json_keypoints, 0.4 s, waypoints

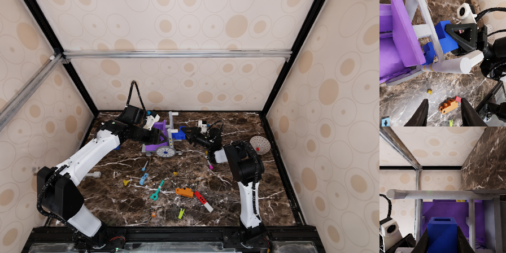R 466 -33 152, 49 87 1, 0 1 -100, 30. L 360 63 221, 28 -63 -73, -31 -78 55, 41. Camera -109 -58 888, 64 -1 -77, 0 -100 1
{"right": {"points": [406.6, -137.6, 151.1, 465.6, -33.4, 177.0, 465.8, -33.0, 127.1]}, "left": {"points": [326.3, 138.4, 308.5, 350.7, 39.3, 238.2, 369.9, 86.9, 204.6]}}

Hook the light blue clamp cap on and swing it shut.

{"right": {"points": [396.7, -125.0, 149.7, 455.8, -20.6, 171.5, 456.0, -20.7, 127.5]}, "left": {"points": [326.3, 138.4, 308.5, 350.6, 39.2, 238.3, 369.9, 87.0, 204.5]}}
